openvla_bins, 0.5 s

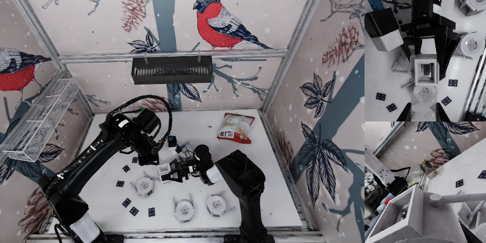R -71 230 808, -97 23 -12, -16 -15 98, 78. L -104 152 718, 31 58 76, 23 73 -65, 28. Camera 895, -3 -65 -76

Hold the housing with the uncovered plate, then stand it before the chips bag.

128 128 128 127 128 128 176 135 137 137 128 128 128 60
